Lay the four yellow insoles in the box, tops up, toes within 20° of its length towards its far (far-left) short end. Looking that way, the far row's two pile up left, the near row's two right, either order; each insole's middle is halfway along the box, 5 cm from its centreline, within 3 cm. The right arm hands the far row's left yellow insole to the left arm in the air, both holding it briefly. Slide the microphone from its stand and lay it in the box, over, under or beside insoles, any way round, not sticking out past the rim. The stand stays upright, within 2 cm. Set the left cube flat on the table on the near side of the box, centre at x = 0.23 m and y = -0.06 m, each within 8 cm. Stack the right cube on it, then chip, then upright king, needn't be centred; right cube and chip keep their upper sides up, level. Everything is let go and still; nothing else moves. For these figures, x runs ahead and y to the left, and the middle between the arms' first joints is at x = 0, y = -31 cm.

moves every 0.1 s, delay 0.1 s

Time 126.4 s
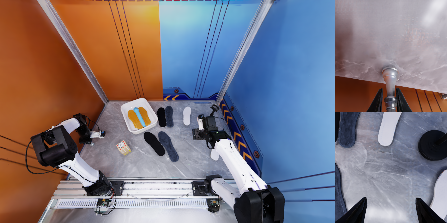C550 R550664342495583556600500509068 L353690335476597491534499406018

L500498500500500500492
L500498500500500500493
L500498500500500500495
L500499500500500500495
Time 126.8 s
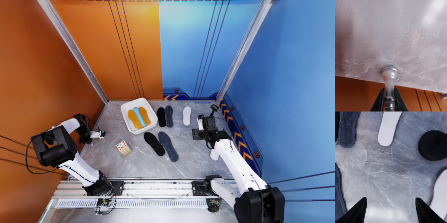C550 R550664342495583556600500509068 L353690335476597491534499406016

L500499500500500500506
hold
L504486500
L508474499501501500500
L520468498501509500500
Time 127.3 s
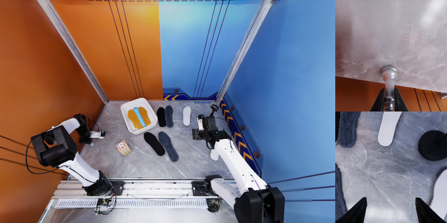C550 R550664342495583556600500509068 L353688334477597489534497406016

L531466497502515501500
L529474497502515501500
L535482493500517500500
L537488491498518499500
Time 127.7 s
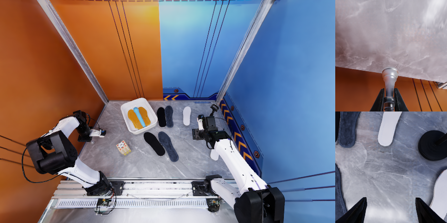C550 R550664342495583556600500509068 L360678334474596495522501402016

L534491491498516499500
L537487493500518500500
L538485492500519500500
L535488493500517500500
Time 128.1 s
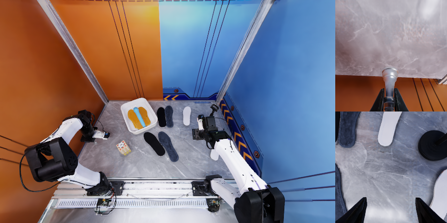C550 R550664342495583556600500509068 L371674332473596499504500400016

L537487493500518499500
L538488491499518499500
L534490491499516499500
L537488490499517499500
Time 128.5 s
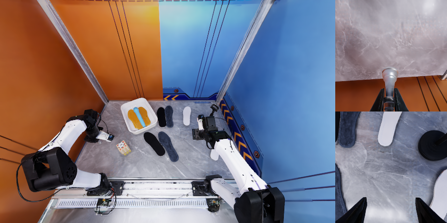C550 R550664342495583556600500509068 L381670331473596504488500401016

L538488490499518499500
L535491490499516499500
L536490489499517499500
L537489489499518499500
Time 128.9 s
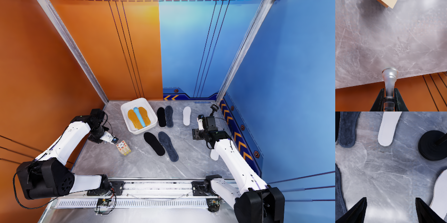C550 R550664342495583556600500509068 L392665329474596509469500405016

L534490490499516499500
L535488491499516499500
L536485492500517499500
L534485494501515498500
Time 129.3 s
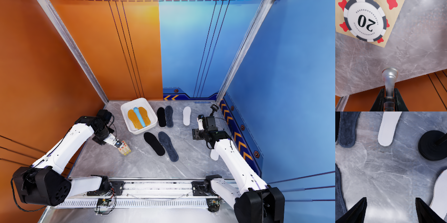C550 R550664342495583556600500509068 L404662326476596511451498413016

L531485495502514498500
L527487494501513498500
L526488495501512499500
L524489496501511499500
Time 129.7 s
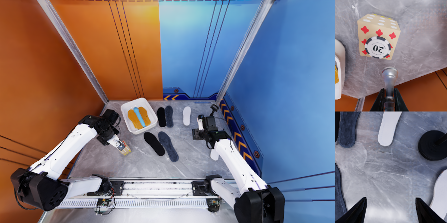C550 R550664342495583556600500509068 L413658324478596515439498421016

L517491497501508498500
L512497498501505498500
L511502499501504498500
L512505499502504498500
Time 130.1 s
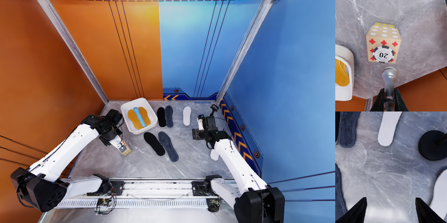C550 R550664342495583556600500509068 L416657324479597516434498425016

L512507499502504498500
L511509499502504498500
L511508500502503498500
L510506501503503498500
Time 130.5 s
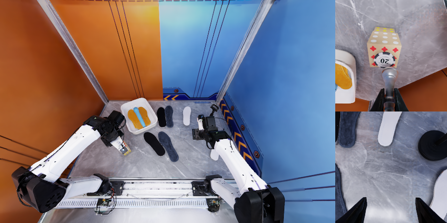C550 R550664342495583556600500509068 L418659323479597515431497427016

L508504502503502498500
L506503502502501498500
L505502502503501498500
L505502502502501498500
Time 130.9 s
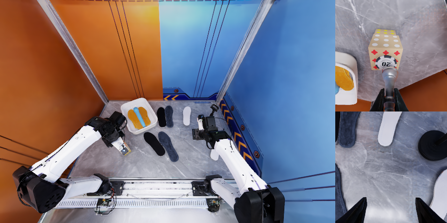C550 R550664342495583556600500509068 L419659323479597516430497428016

L505502502502500498500
L505502502
L504501501
L502501500
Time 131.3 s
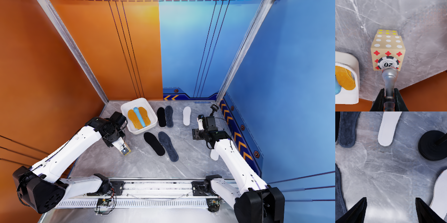C550 R550664342495583556600500509068 L420660323481597517430499429016

hold
hold
hold
hold
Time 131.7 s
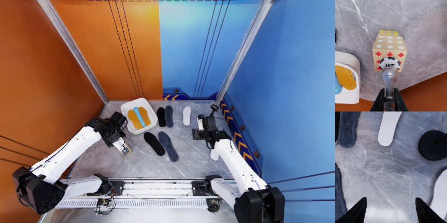C550 R550664342495583556600500509068 L420660323481597518430500428016

L501502498
L503503496
L503503496
L502503498
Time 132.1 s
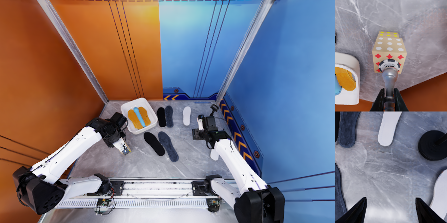C550 R550664342495583556600500509068 L421660323481597517430499429016

L501504500
L500505500
L500505501
L500506501
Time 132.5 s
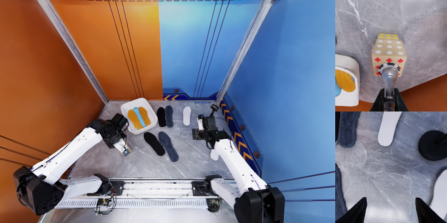C550 R550664342495583556600500509068 L421661322481597518430500428016

L500508501
L500500500
L500500500500500500500
hold
